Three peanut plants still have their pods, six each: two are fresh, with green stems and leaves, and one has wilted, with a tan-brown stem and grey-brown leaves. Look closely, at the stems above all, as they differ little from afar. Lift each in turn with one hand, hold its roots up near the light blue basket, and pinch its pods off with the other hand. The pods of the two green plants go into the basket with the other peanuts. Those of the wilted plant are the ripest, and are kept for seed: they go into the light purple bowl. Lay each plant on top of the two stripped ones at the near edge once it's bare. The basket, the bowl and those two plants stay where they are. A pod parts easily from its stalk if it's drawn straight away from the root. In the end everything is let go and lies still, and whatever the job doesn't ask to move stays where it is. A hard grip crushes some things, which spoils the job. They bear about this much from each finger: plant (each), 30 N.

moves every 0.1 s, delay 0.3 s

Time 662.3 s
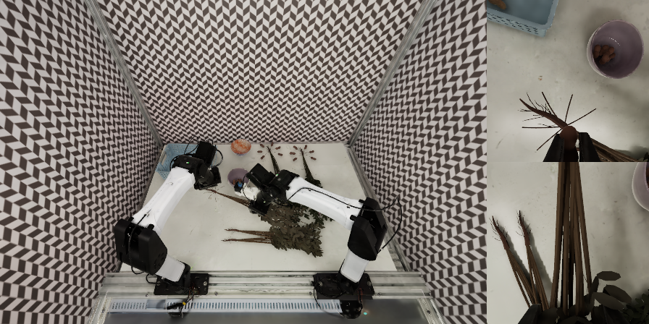C551 R510686345468593514537499593050 L468675368510593534597483518013

L523516526500500495500
L528521533500499495500
L525518526500499495500
L527520523500499495500
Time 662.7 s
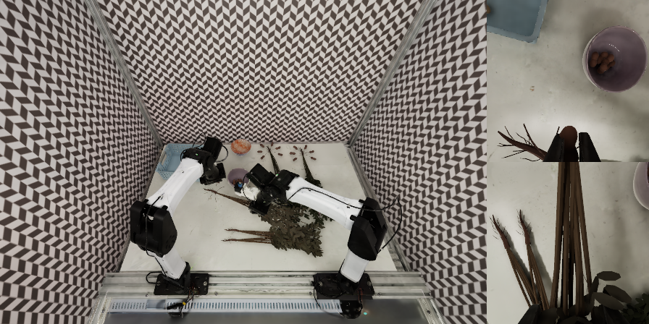C551 R510686345468594514537499593050 L471680376509595530597485519013

L528520524500498495500
L532524529500498495500
L527521523500498495500
L526525520500498496500
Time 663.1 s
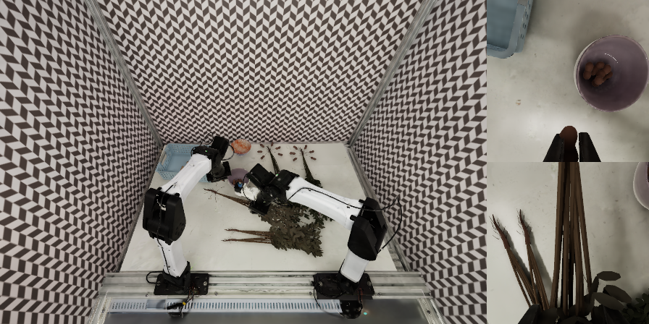C551 R510686345468594514537499593050 L476688383509596527597486520013

L525524519500498496500
L528525523500498496500
L525525520500498496500
L520523515500497496500
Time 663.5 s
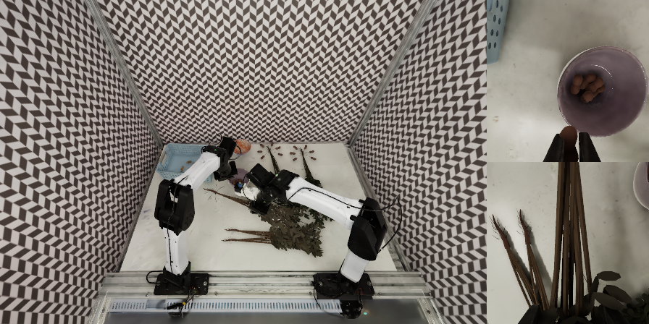C551 R510686345468594514537499593050 L482695389509596525597486521013

L516519511500497496500
L515516511500498496500
L515514510500498496500
L514513508500499497500
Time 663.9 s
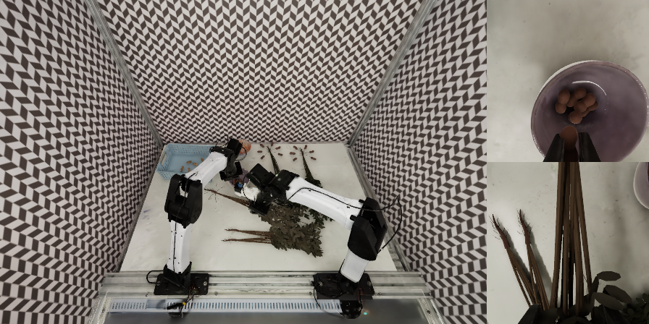C551 R510686345468594514537499593050 L486703393509597524596486522013

L514512506500499497500
L514512506500499497500
L513512506500499497500
L512513506500499497500
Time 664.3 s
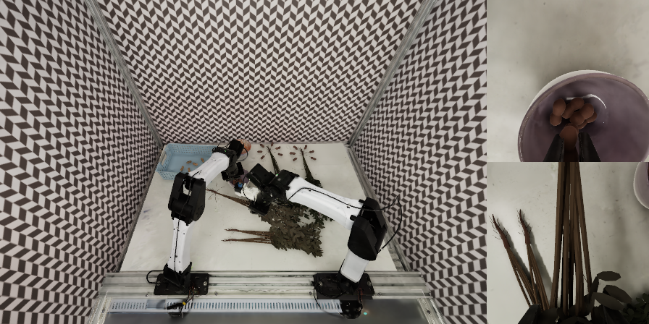C551 R510686345468594514537499593050 L488707395509597523596486523013

L511511505500499497500
L510508504500499497500
L510505503501499497500
L510504503501499497500
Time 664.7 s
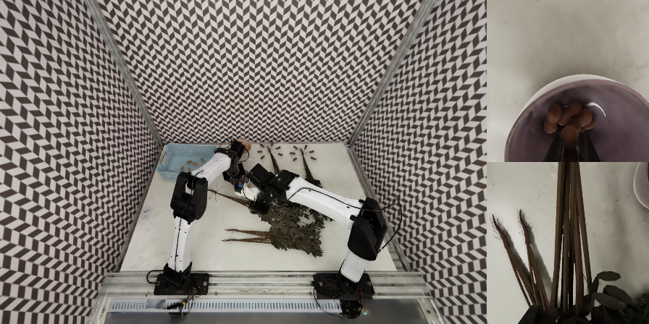C551 R510686345468594514537499593050 L489709396509597523596486524013

L510504503501499497500
L509504502500499497500
L508504502
L506504501
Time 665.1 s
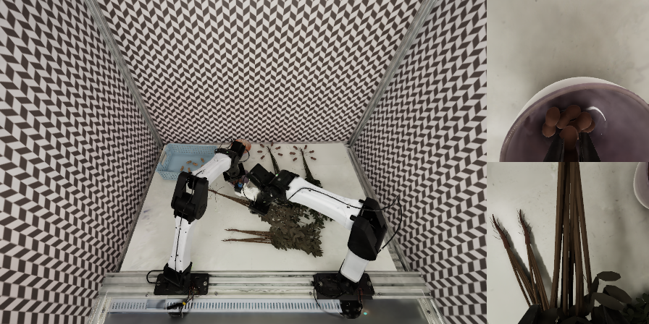C551 R510686345468594514537499593050 L489710396509597523596485524013

L504502501
L502500500
hold
hold
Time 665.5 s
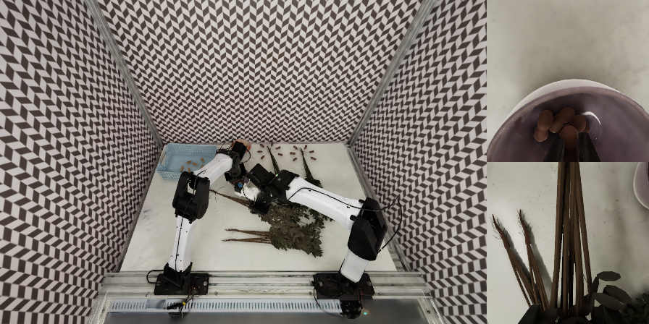C551 R510686345468594514537499593050 L491711397510597523596484525013

hold
hold
hold
R508499492499497499500 L499499500500500500514
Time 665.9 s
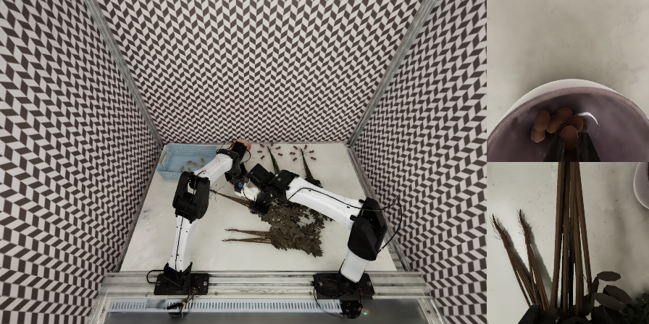C551 R510686345468594514537499593050 L492711397511597523595483525013

R515498485499494498500 L499499500500500500514
R525497475499489497500 L499499500500500500510
R529491469499486497500
R525488472500487498500
R526492472500486498500 L498491499502503501500
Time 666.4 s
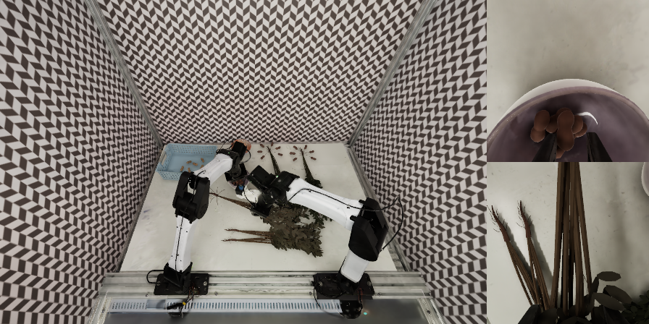C551 R513688343470595511535500594050 L492711397511597523595483525026

R528499470500485497500 L497482498503506502500
R532504466499484495500 L496475497504508502500
R527512471499486496500 L490463491506511503500
R521521477499488497500 L484452486508513504500
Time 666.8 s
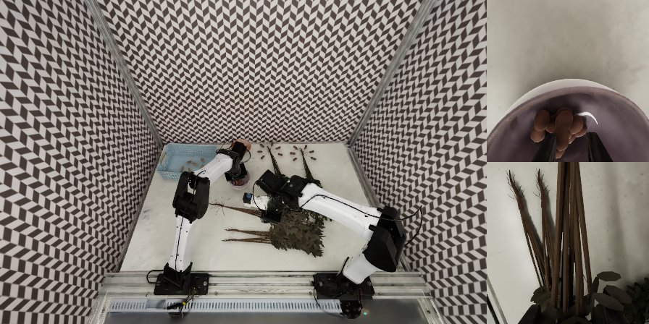C551 R521686335472596508523499597050 L492711397511597523596483524026

R516529480500489498500 L478446481510515504500
R508530488500492500500 L472452476509515506500
R500527495502494502500 L468461474508515507500
R494524501503496504500 L464469474507515508500
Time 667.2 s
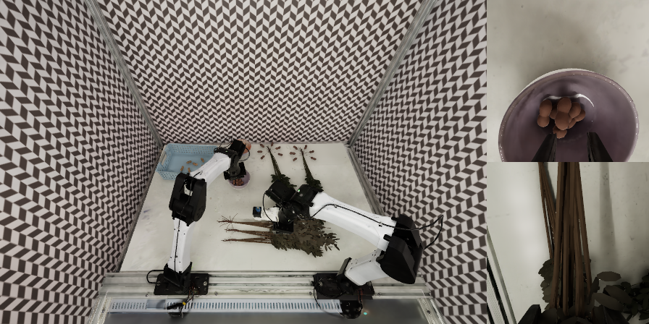C551 R531692326477597502512501599050 L491704395513596526598483514026

R492515503503498504500 L472480481505511507500
R493512503502498504500 L473479481505511507500
R493512503502498503500 L472477479506512508500
R495517501 L466474473506513509500
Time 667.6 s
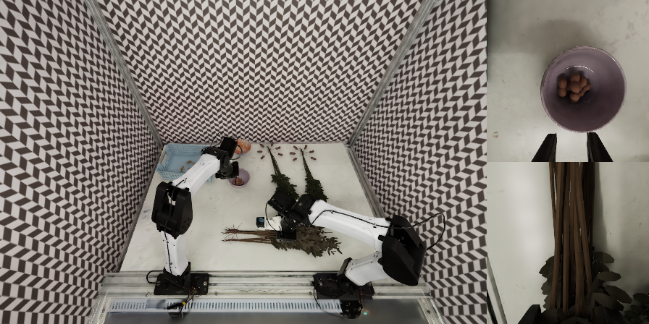C551 R535702323479598500507501600050 L484691388514594532599486499026

R496514500 L472477479506509507500
R496508500 L472475480507510507500
R496503500 L471478477506511508500
R496502500 L468479473505512509500
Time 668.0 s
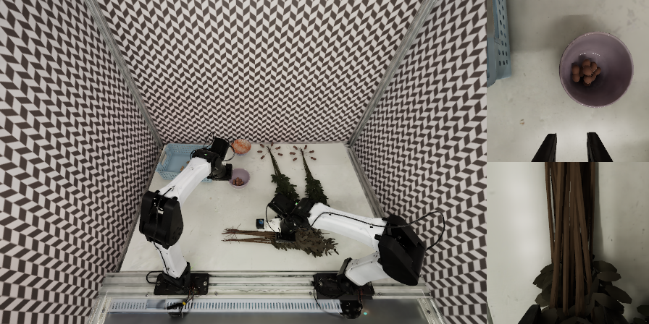C551 R534706323477597502506499600050 L477684382513593535599491488026

R496502500500499501525 L467476474506512509505
R496502500500499501525 L471477475506512509505
R497503500499499500515 L480488481503509507500
R500503498 L487497487501506505500
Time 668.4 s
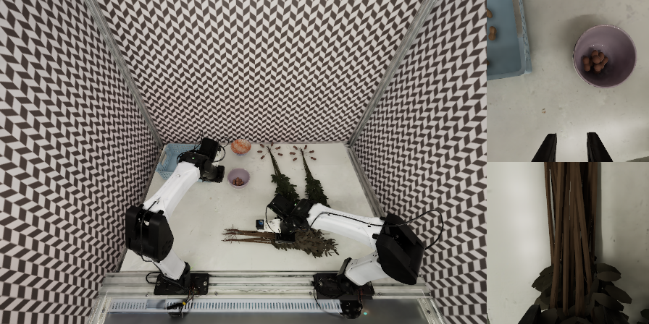C551 R534707323477597502506499600055 L469677377512591540597497478027

R501490498 L492503492499503504500
R501475498 L494505493499502503500
R501464502500504502500 L494503494
R502459504501509504500 L494503495
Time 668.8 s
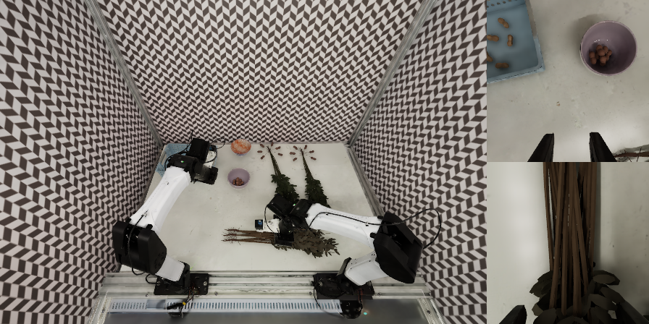C551 R533708324476597502506499600074 L465671373511589544595503470031

R510460510501516505500 L495500496
R516462516500522506500 L496497498
R523470526500526506500 L498497499
R526475531501527507500
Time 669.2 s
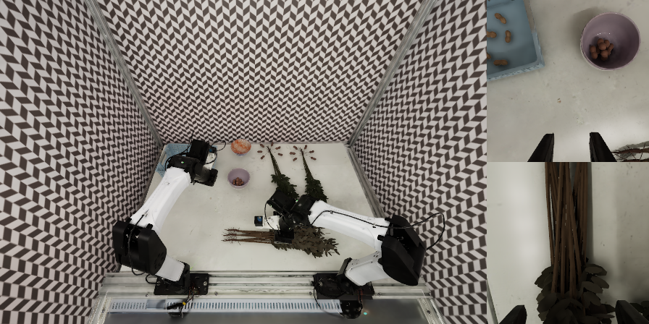C551 R532700324474597503508499600074 L464673372510590542595504468031

R528482534502527507500
R527485536503526508500
R519489527503519507500
R519492527503518506500
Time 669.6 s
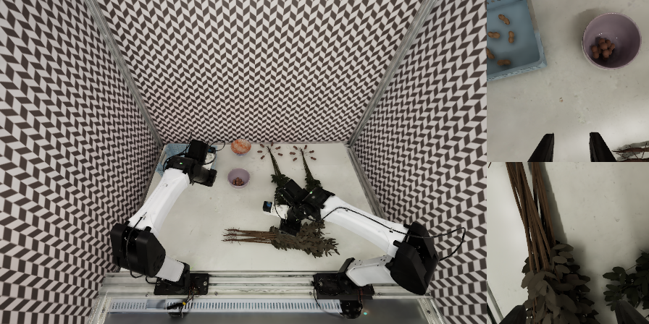C551 R539693332471595510531499595074 L463672372510590543595505468031

R521495529504518506500
R519496527504517506500
R522497531504518506500
R522497533505519506500
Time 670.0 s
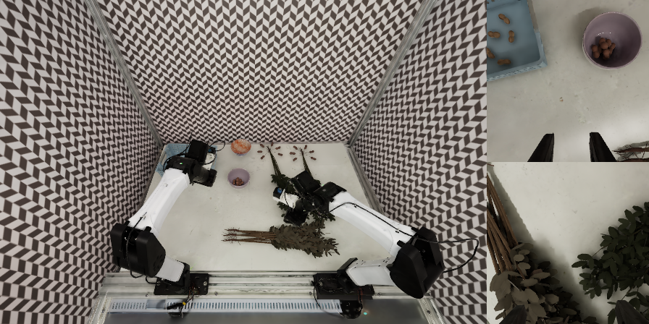C551 R546691341469593518550499587074 L463672372510590543595505469031

R520497531505517506500
R522500533505518505505
R522502535505519505505
R521502533504518504500
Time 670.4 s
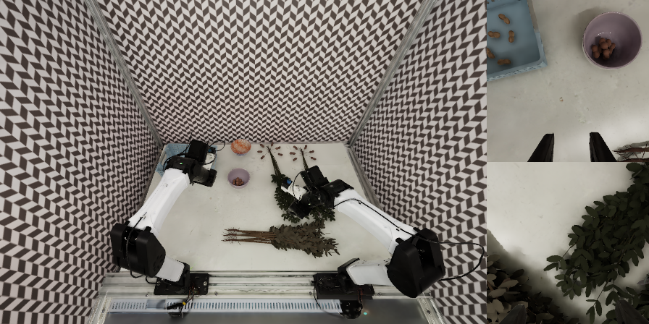C551 R553691350469591527565499576074 L463672372510590543595505469031

R523502535505519504506
R525501537506520504506
R524500535506518504500
R526501537507519503506
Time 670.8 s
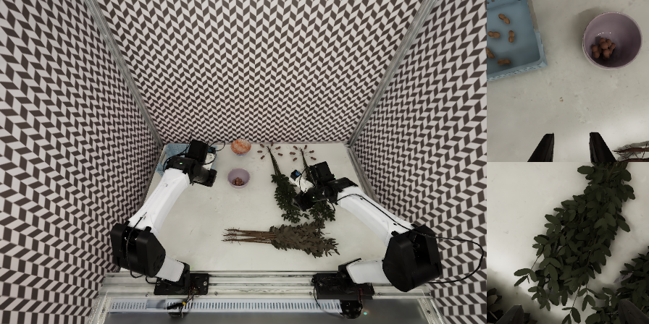C551 R560692359471589535576499564079 L463672372510590543595505469031

R527500540507520503506
R526500537507519502500
R528498540508521502506
R529495543509522502506
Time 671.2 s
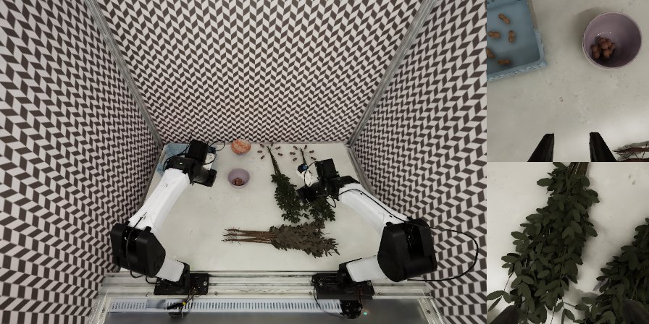C551 R566694368474587542586500551087 L463672372510590543595505469031

R527492542510520501500
R527491542510520501500
R525488539510518501500
R524488537510517501500
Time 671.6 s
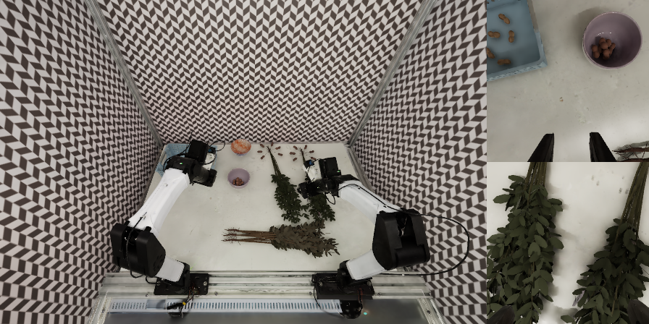C551 R573698377481586548593501536094 L463672372510590543595505469031

R522488533509515500500
R519488527508513500500
R516488524507511500500
R516488522507510500500
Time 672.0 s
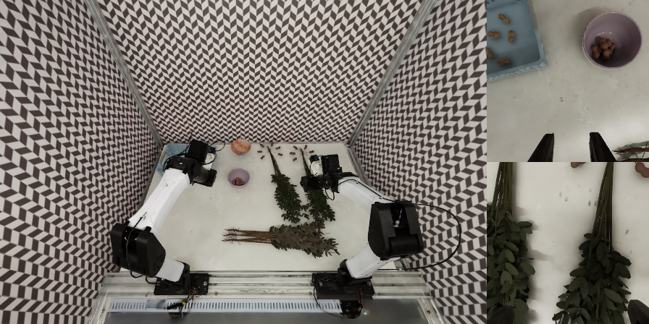C551 R579699385487583554597501523094 L463672372510590543595505469031

R515489521507510500500
R515490520506510499500
R515489520506509499500
R515489520506509499500
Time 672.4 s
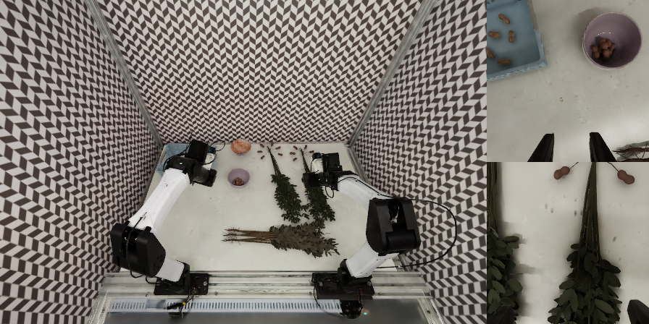C551 R581699389490582557599500516094 L463672372510590543595505469031

R514488518506508499500
R512488515506507500500
R510488513506506500500
R509489512505505500500
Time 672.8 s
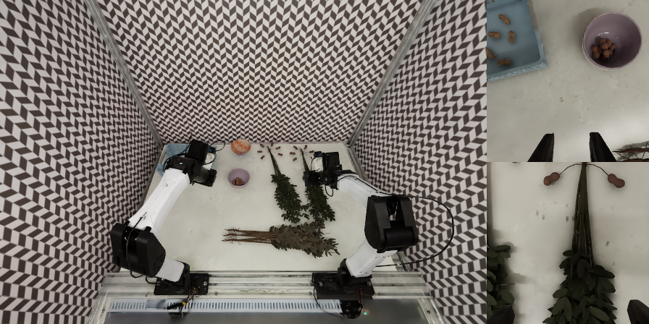C551 R583700391493581558599500512094 L463672372510590543595505469031

R509489511505505499500
R509490510504505499500
R508491510504504499500
R505493507503503500500
